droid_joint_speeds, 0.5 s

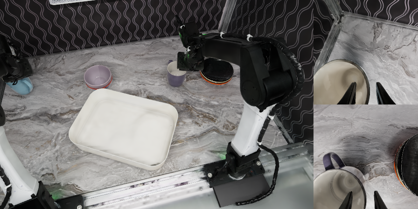R joints 9 103 72 -31 9 23, 433 -261 96, 48 -8 -87, -25 -97 -5, 32. L joints 9 122 93 -20 -5 -4, 551 413 100, 61 19 -77, 28 -96 -2, 33. Camera -128 1 723, 54 -13 -84, -23 -97 0

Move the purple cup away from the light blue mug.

[0.00, 0.00, 0.00, 0.00, 0.00, 0.00, 0.65, 0.00, 0.00, 0.00, 0.00, 0.00, 0.00, 0.65]
